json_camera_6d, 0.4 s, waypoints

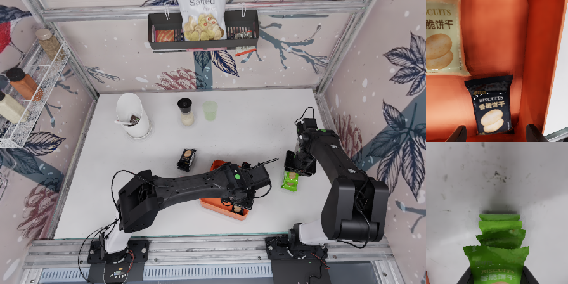R 304 110 851, 2 49 87, 96 24 -16, 40. L 96 209 814, 17 43 89, 93 22 -29, 56. Camera 866, -2 -52 -85
{"right": {"position": [0.304, 0.110, 0.851], "rotation": [0.291, -0.839, 0.459, 0.956, 0.243, -0.162], "gripper": 0.040}, "left": {"position": [0.096, 0.209, 0.814], "rotation": [0.321, -0.874, 0.365, 0.932, 0.222, -0.288], "gripper": 0.056}}

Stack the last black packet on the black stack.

{"right": {"position": [0.304, 0.123, 0.855], "rotation": [0.290, -0.819, 0.495, 0.957, 0.236, -0.170], "gripper": 0.037}, "left": {"position": [0.094, 0.223, 0.834], "rotation": [0.324, -0.873, 0.364, 0.931, 0.224, -0.290], "gripper": 0.055}}
